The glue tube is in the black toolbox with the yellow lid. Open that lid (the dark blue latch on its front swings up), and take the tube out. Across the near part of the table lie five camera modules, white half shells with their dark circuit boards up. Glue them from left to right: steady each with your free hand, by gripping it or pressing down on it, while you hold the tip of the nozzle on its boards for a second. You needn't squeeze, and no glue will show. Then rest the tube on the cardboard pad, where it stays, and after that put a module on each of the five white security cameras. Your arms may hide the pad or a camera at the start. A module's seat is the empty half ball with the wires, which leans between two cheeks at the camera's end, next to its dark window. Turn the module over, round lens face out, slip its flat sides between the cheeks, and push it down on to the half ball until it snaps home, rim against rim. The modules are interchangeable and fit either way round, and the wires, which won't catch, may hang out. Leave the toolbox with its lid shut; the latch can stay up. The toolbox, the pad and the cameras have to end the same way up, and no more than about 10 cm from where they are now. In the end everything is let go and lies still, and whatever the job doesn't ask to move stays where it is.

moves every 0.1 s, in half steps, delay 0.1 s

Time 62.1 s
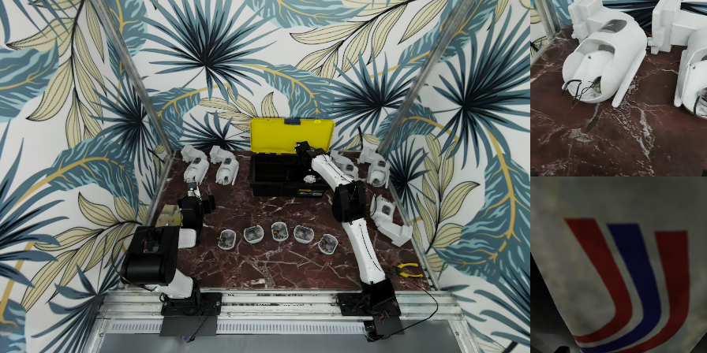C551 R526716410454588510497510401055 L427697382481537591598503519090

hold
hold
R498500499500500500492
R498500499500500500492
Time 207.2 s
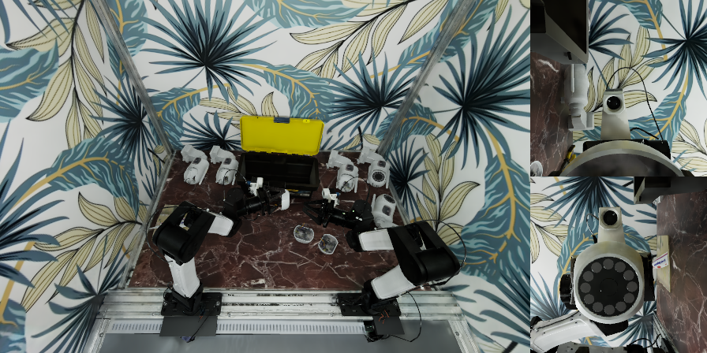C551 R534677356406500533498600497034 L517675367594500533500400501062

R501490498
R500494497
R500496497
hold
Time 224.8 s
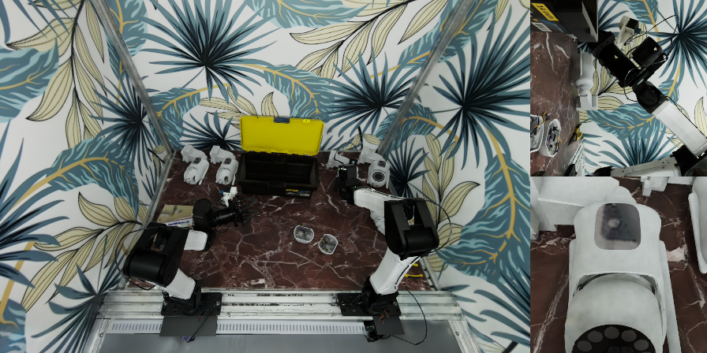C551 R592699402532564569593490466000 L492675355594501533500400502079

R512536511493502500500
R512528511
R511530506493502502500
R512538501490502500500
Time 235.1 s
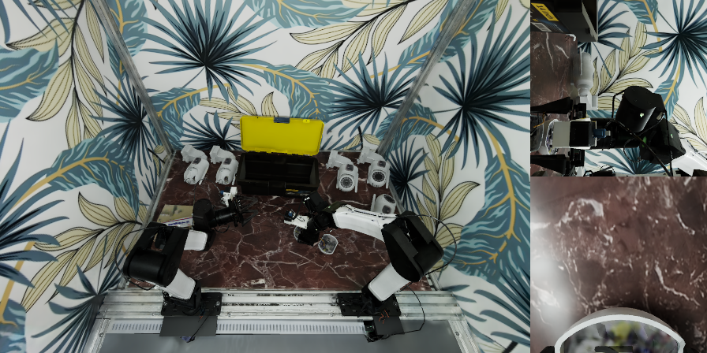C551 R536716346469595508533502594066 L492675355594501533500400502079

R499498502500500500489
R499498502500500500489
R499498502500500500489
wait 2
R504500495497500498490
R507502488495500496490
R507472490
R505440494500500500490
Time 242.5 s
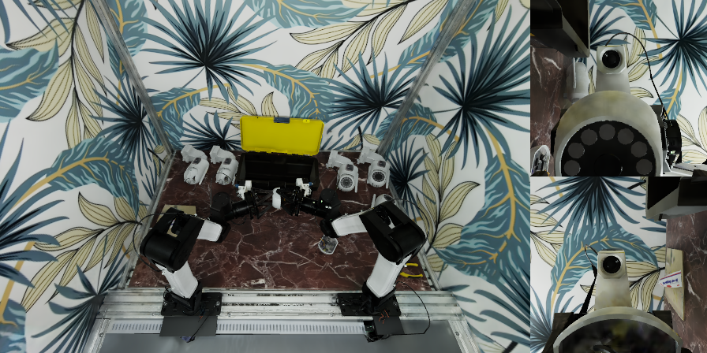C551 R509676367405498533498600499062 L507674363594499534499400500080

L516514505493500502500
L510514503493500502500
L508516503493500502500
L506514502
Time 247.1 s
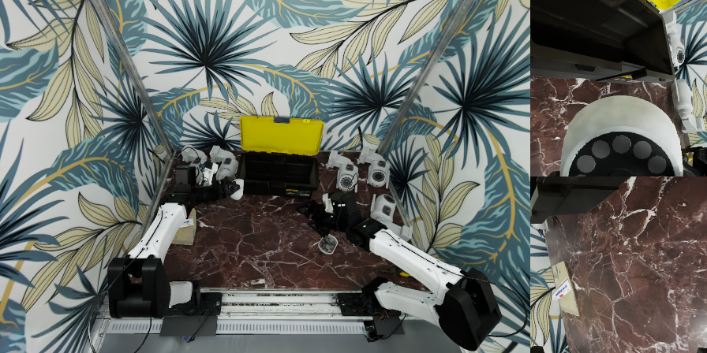C551 R534684348436562546557578474084 L470669369573549548563425482062

R566554455473522442500 L434544531510500547490
R568548456475522444500 L436544535511500546490
R570542457476524445500 L438542539512500544490
R571542455476524445500 L440544543512498541490
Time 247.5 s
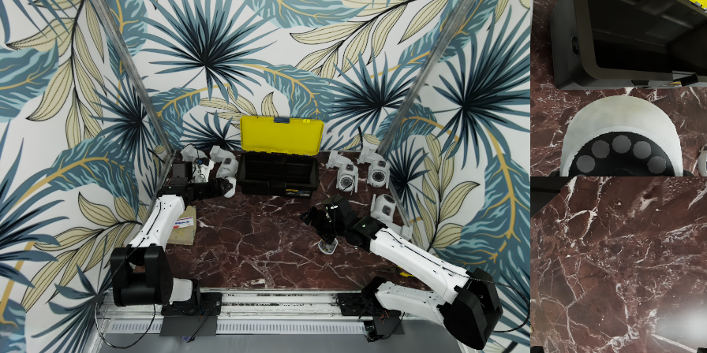C551 R540688342456579543572560464084 L461674375559561552578442479062

R570544453475526444500 L442544547510498540490
R572542454476526442500 L446542552511498538490
R573538452477526443500 L447540555514498538490
R575534453480526443500 L449540554515498536490
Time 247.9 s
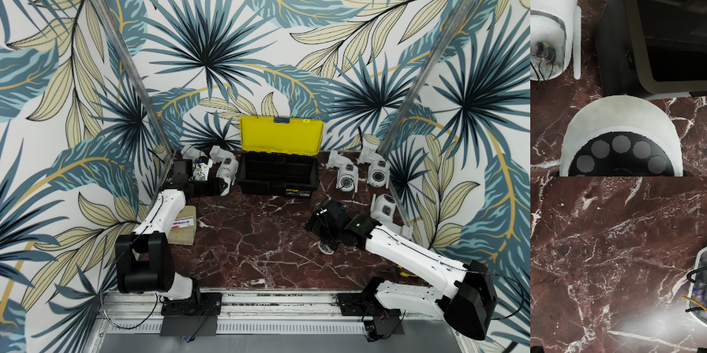C551 R546692336478590539580539455084 L454681382546569556588458478062

R575532453480526443500 L451540556514498535490
R564524465484522455500 L463528542511500526490
R556520469486518459500 L467526540510500523490
R549516472489514464500 L471522538509500522490
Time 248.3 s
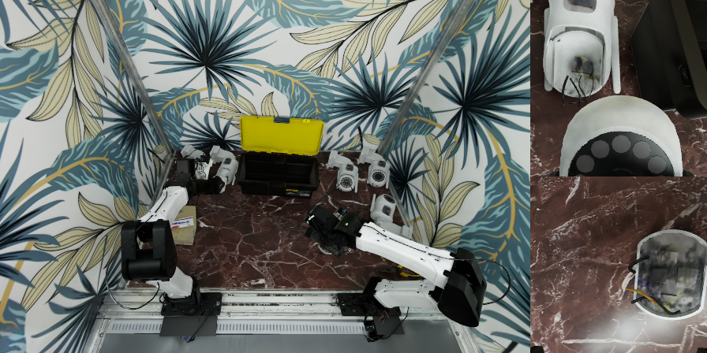C551 R551695332499594533583520447084 L448687388535572560593473477062

R543516472489510464500 L472522537510500520490
R540514477490510470500 L478520529505500516490
R536508485492510477500 L483518522503502512490
R531504488494508481500 L486520519503502510490
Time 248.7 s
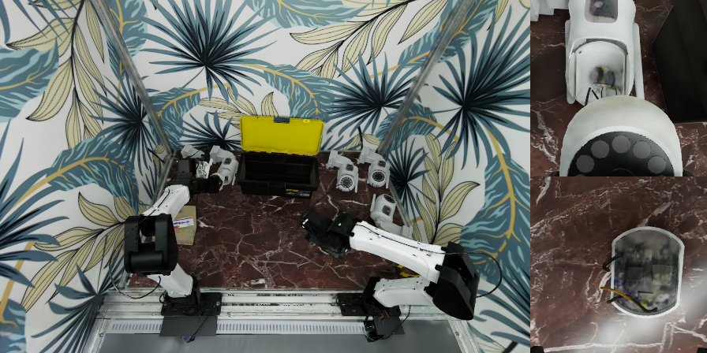C551 R553697329508595530583510445084 L445689393529572563596481477062

R528504489495506484500 L487520518501502508490
R528504489495506484500 L489522514501502508490
R527506490495506484500 L489522514500502507490
R524504491495504486500 L489522514500502507490
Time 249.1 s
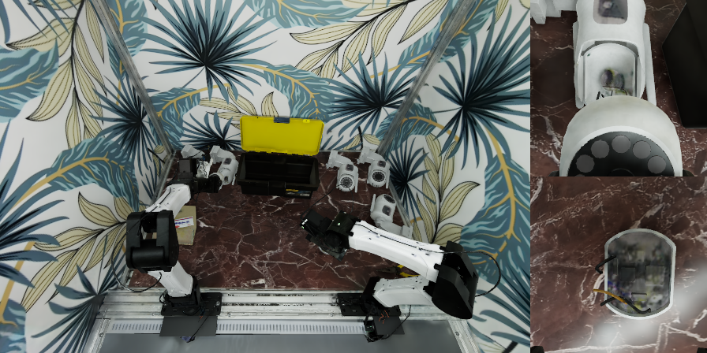C551 R555697329512595529582508443084 L444692395526573563596485477062

R516502492497502490500 L490520513500502507490
R509500494 L493514510
R504500498 L494510508
L495506506
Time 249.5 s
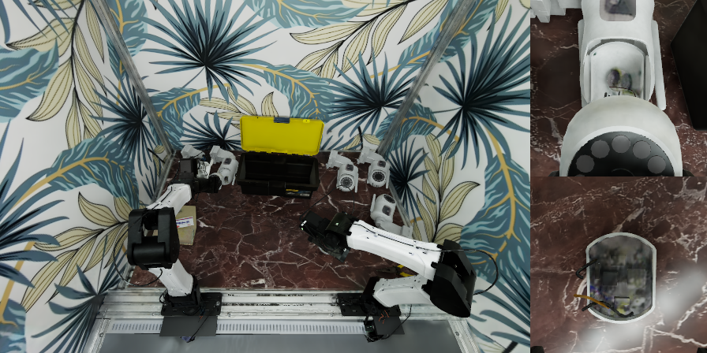C551 R557698328517595528581503442084 L443694396524573563597487477062

L495508506
L495508504
L495508504
L499508502
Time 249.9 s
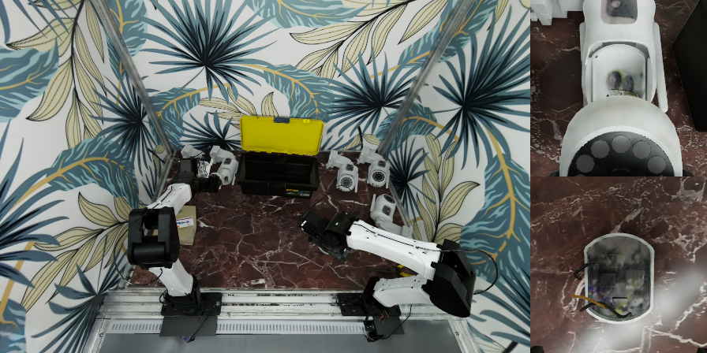C551 R557698328517595528581502442084 L443694396524573564597488477062

L500506500
L500502500
hold
hold
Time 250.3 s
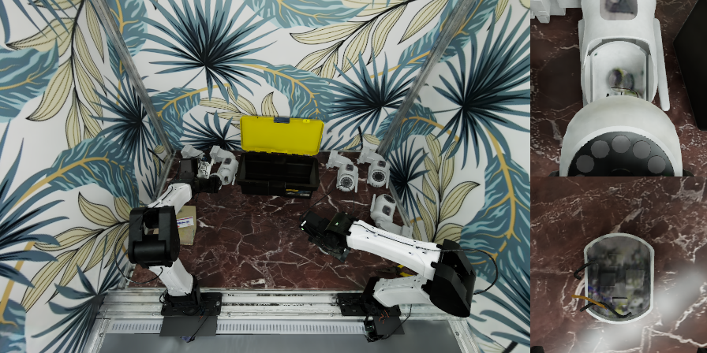C551 R557698328517595528581502442084 L443695396524574563596489476062

R503518520502498504500 L503514510503498500490
R507534538504496505500 L504528518506498499490
R516552545505496504500 L506546519
R524564541 L504560511498496499490
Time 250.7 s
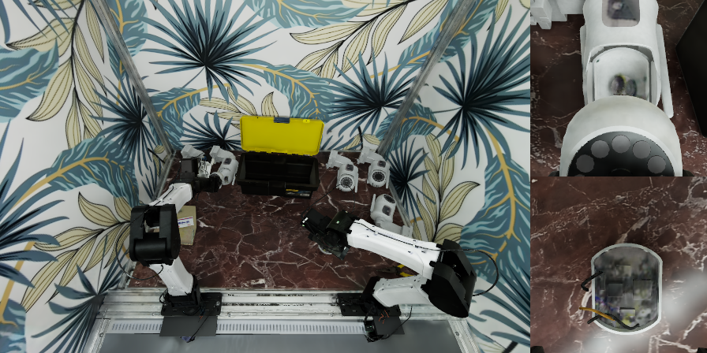C551 R558699331516594529581504441084 L443696399524572565596490476062

R520566533502494501500 L508564503494496498490
R513562530502494504500 L510560503491496498490
R510564520499494502500 L513540510494498498490
R513564510497496500500 L514526518
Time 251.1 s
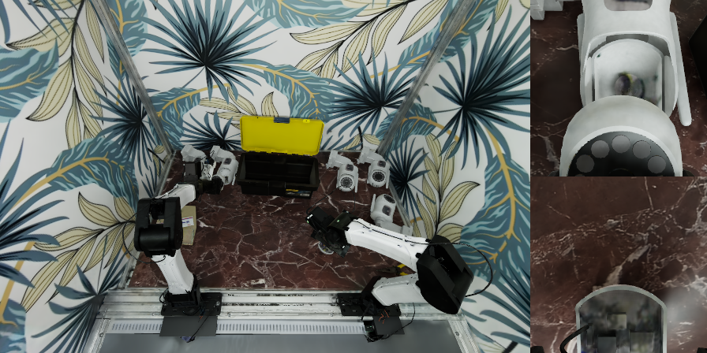C551 R563708336518594529581503441084 L443704401524573564597489476062

R508548503 L511510516
R503528500 L508494523
R497514500 L508490523
R498512499 L510492527
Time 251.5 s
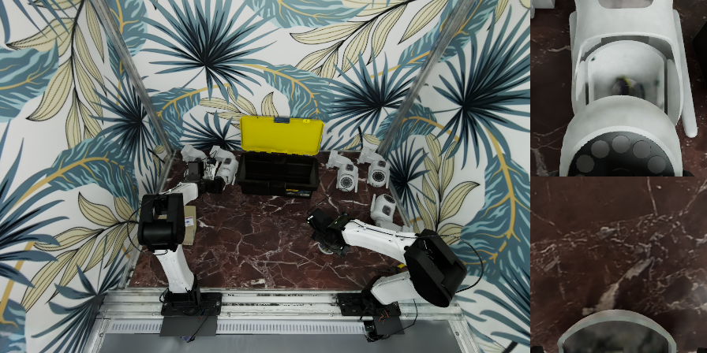C551 R564714337518594529581502441084 L444706404524573563596489475062

R502512494 L510498523497496498490
R503512492 L508506509492496497490
R502510491 L506508505491496498490
R499506494 L506508505491496498490
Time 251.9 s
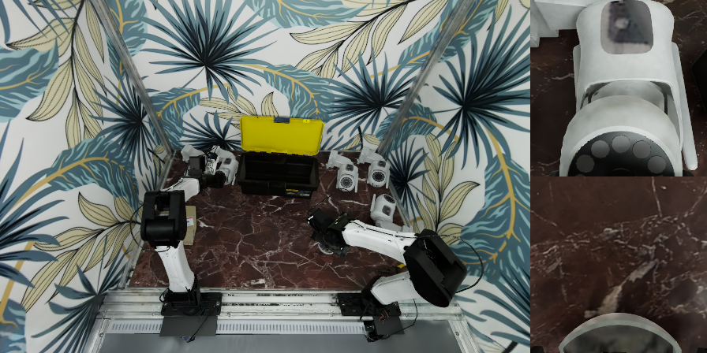C551 R564715337518594529581503442084 L445703410524572565596490475062

R500502497 L508508506494496498490
L509508502494496498490
L507510500494496498490
L506508505494496498490
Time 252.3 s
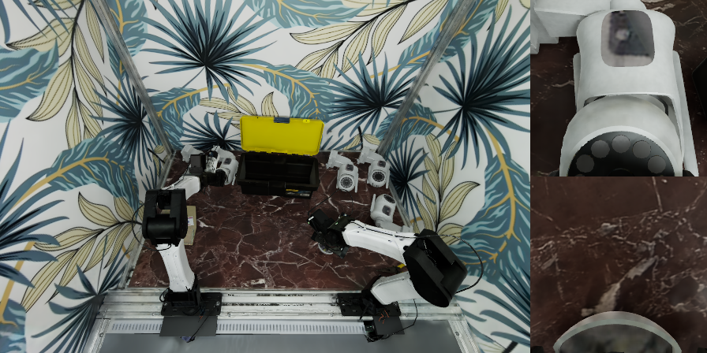C551 R564716337517595528582503442084 L446703411524572565596490475062

L507506510494496498490
L506508505494496498490
L506510499494496498490
L505514494494496498490
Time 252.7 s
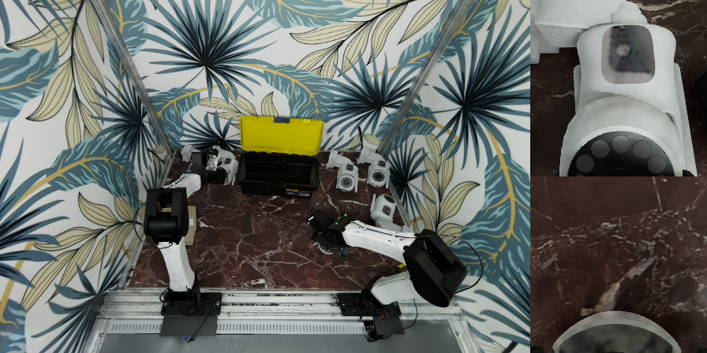C551 R564716337517595528582503442084 L446702414524572565596490475062

L504512491494496498490
L503512492494496498490
L503512492494496498490
L503512492494498498490
L503512492494498498490
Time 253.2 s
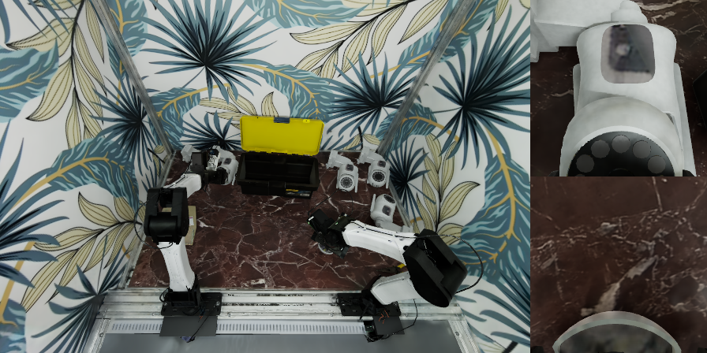C551 R564716337517595528582503442084 L446702414524572565597489476062

L500510493
L501506496
L500504497
hold
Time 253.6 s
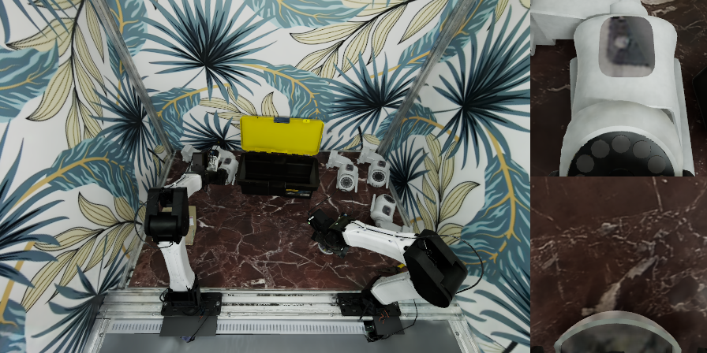C551 R564715337517595528582503442084 L447703413524573564597488477062

hold
R500500500500500500466 L498502499499500502514
R500500500500500500466 L498502499499500502511
R500500500498500499481 L498502499499500502508
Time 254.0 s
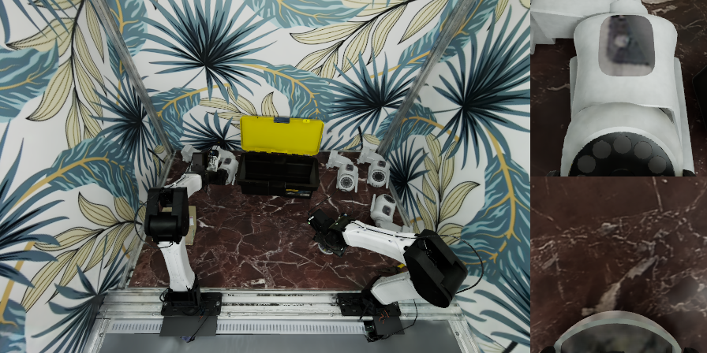C551 R564715337517595528582503442066 L447703413524573564597488477068

R501500498498500499489
R500500500500500500489
R499500502500500500489
hold
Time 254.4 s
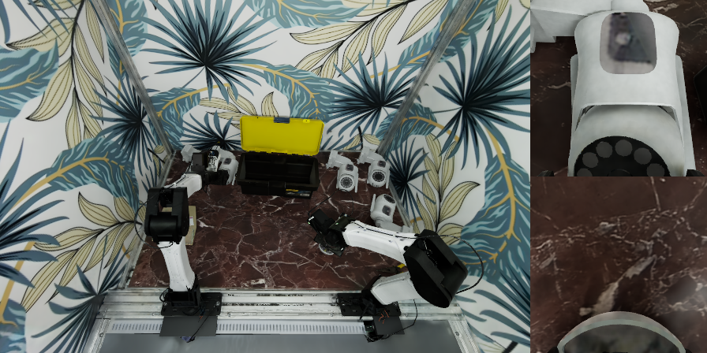C551 R564715336517595528582502442062 L447704413524574563597488478072

hold
R504500495497500498490 L501502498
R507502490495500496490 L501502496498502499500
R506476492497500498490 L496482489
R505452494498500499490 L490462483499500502500
R504434495 L498450486
R496424502 L506432495503504502500
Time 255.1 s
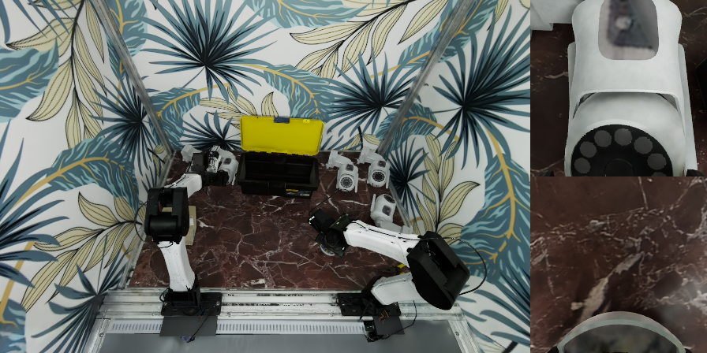C551 R565713335518595527582501442062 L447705411523576560597487478072

R496442502 L506432502506504502500
R498460499 L502444504506504502500
R500472497 L501462496
R497474500 L502472494
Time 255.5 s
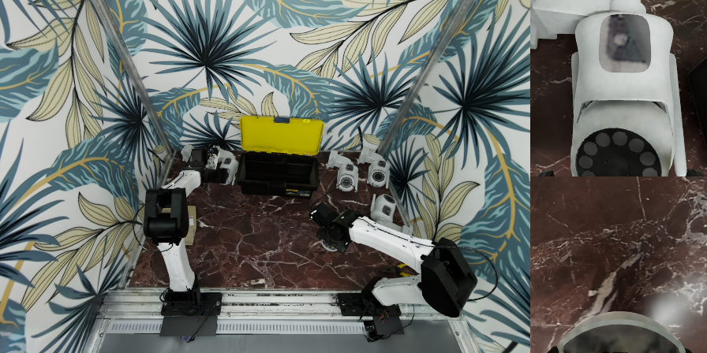C551 R565705336517595527582501442062 L446701411523577560597488478072

R492472507503500502490 L502472497506502502500
R491474508 L501470498507502500500
R492478507 L501470498507502500500
R492482507 L501470498507502500500
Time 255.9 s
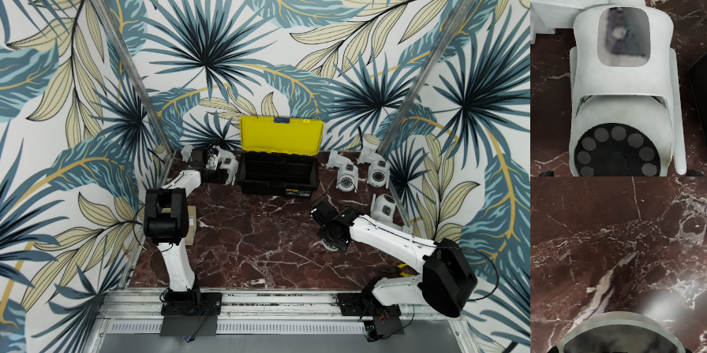C551 R565703336518595526582500442062 L447701411523577559597488478072

R492484507 L501470498507502500500
R491484508 L501470498507502500500
R491484508 L501472498507502500500
R491486508505500504490 L501480498
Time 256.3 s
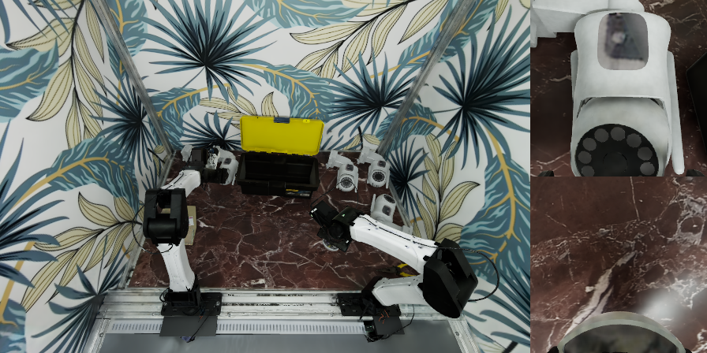C551 R565702336518595526582500442062 L447699411523577560597488478072

R492488507 L501494498
R495494504 L501506498
R499496502 L501510498
L501508498
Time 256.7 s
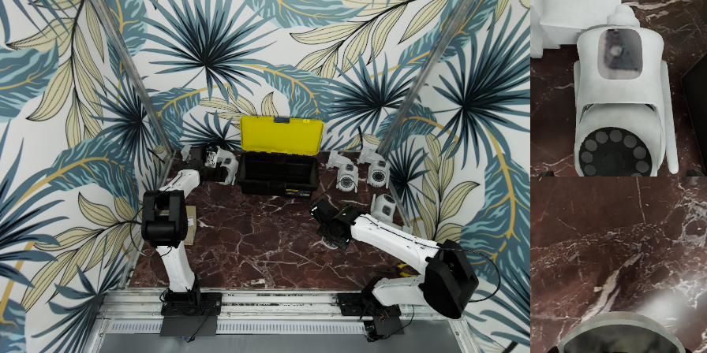C551 R564701337517595527582502442062 L447696411523575562597489477072

L501508498
L502506501
L502504501
hold
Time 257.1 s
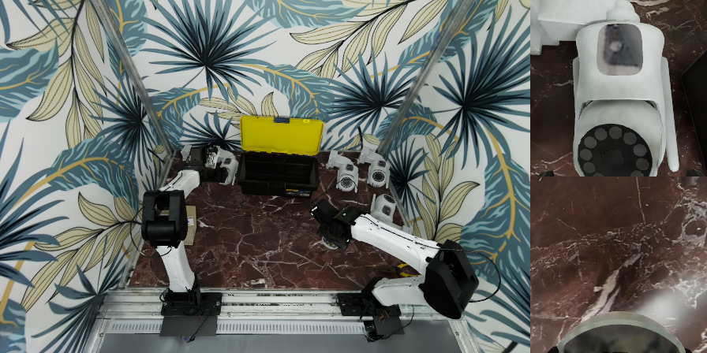C551 R564700337517595527581502442062 L447697411523575561597489477072

hold
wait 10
L500504500498500499460
L500504500498498499460
L502506511500500500460
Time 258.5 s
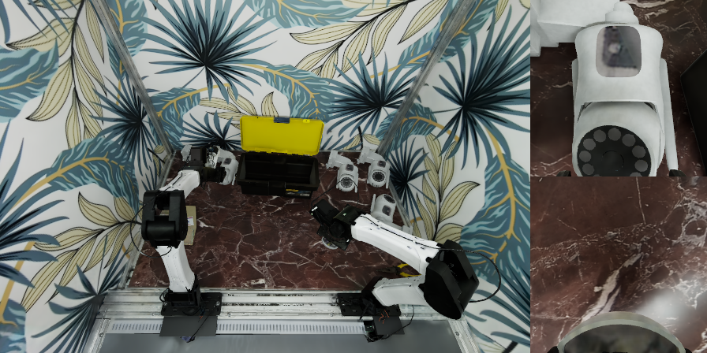C551 R564700337517595528581502442062 L447697411524575561597489477043

L504506521500500500467
L507506528502500501476
L507500530
L506496525
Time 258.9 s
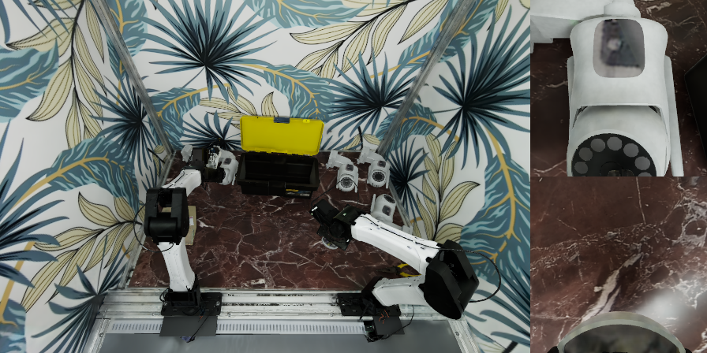C551 R564700337517595528581502442062 L448700412524576560596488476000

L502496521504498501500
L498500516
L498506513
L499520504496496502500
